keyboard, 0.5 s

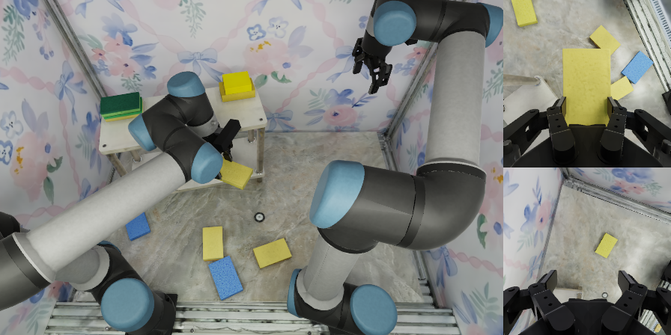R 309 584 699, 0 100 1, 29 0 -96, 85. L -99 732 510, 21 97 -11, -44 -1 -90, 54. Camera 1034, -2 82 57, 100 2 0

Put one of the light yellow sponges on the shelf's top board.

L> a34 r58 w2 q10 x12
